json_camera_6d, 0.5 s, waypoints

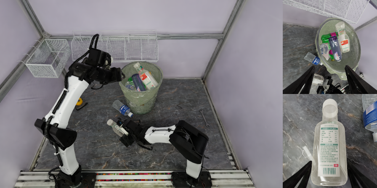R -93 254 895, -48 23 85, 59 -64 50, 83. L -126 -86 771, 43 2 90, 89 -15 -43, 69. Camera 885, 0 -62 -78
{"right": {"position": [-0.093, 0.254, 0.895], "rotation": [-0.653, -0.738, -0.170, 0.588, -0.636, 0.500], "gripper": 0.083}, "left": {"position": [-0.126, -0.086, 0.771], "rotation": [-0.131, -0.988, 0.080, 0.891, -0.153, -0.427], "gripper": 0.069}}

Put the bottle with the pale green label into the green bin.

{"right": {"position": [-0.101, 0.249, 0.897], "rotation": [-0.635, -0.747, -0.198, 0.588, -0.634, 0.502], "gripper": 0.073}, "left": {"position": [-0.192, -0.027, 0.820], "rotation": [-0.210, -0.869, 0.448, 0.870, -0.375, -0.321], "gripper": 0.082}}
